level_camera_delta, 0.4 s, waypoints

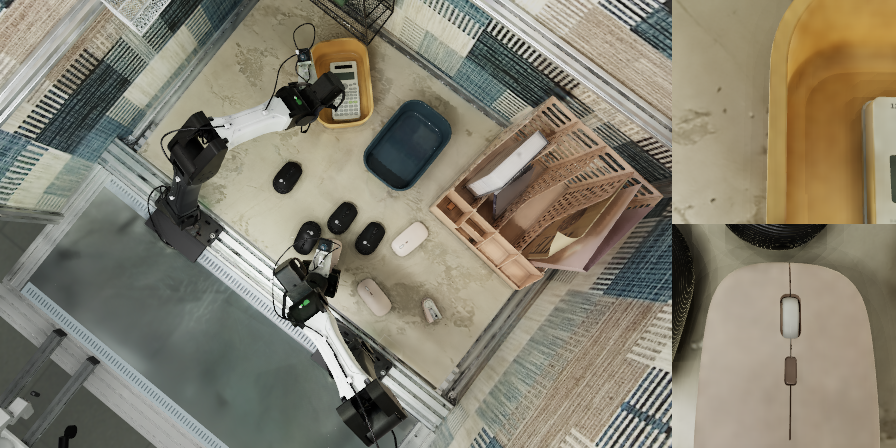R -51 1119 -50, 20 90 39, 96 -9 -27, 54. L -83 1119 448, 3 76 65, 99 -11 9, 66. Camera 1187, -2 100 6, 100 2 0

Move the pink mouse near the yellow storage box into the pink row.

R488549476522546490487 L500500500500500500499
